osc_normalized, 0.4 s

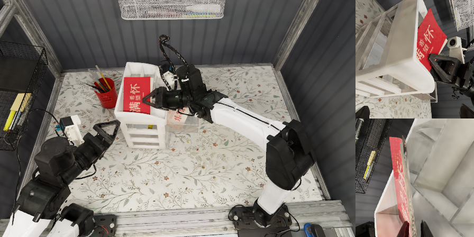R 354 77 253, 26 90 -36, 39 -44 -81, 10. L 232 183 266, 82 -49 -30, 1 -52 86, 96. Camera -94 -2 851, 53 -3 -85, -5 -100 0

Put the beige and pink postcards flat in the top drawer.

[0.063, -0.037, 0.107, 0.081, -0.004, 0.028, 1.00, 0.000, 0.000, 0.000, 0.000, 0.000, 0.000, -0.99]
